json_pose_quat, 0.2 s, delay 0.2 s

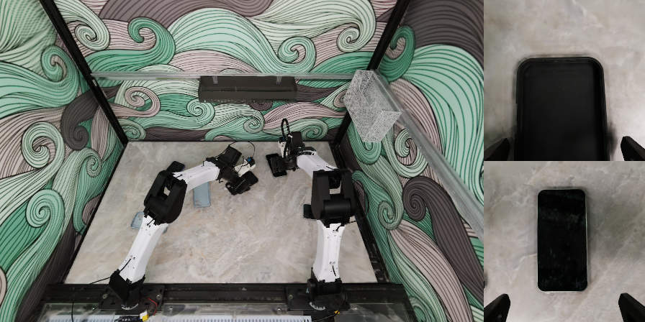R 518 -243 81, 51 12 -85, 23 -97 0, 93. L 468 -56 19, 30 -43 -85, -82 -57 0, 93. Camera -137 -51 883, 65 0 -76, 0 -100 0
{"right": {"position": [0.518, -0.243, 0.081], "rotation": [0.032, -0.956, -0.109, -0.269], "gripper": 0.093}, "left": {"position": [0.468, -0.056, 0.019], "rotation": [0.129, 0.853, -0.445, 0.241], "gripper": 0.093}}

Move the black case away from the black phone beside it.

{"right": {"rotation": [0.032, -0.957, -0.108, -0.269]}, "left": {"position": [0.470, -0.056, 0.019], "rotation": [0.127, 0.854, -0.441, 0.245]}}
